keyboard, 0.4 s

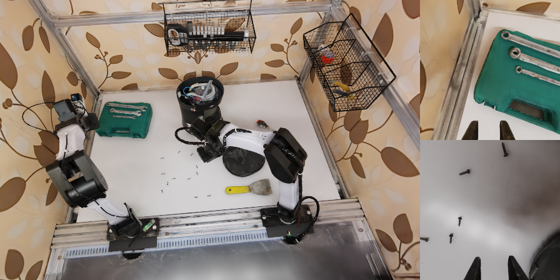R -25 885 446, -16 98 11, 84 7 54, 25. L -523 782 573, -19 71 67, 97 1 26, 19. Camera 956, -2 86 52, 100 2 0

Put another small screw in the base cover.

R> a41 f15 s5 k5 e1 l5 L> x1
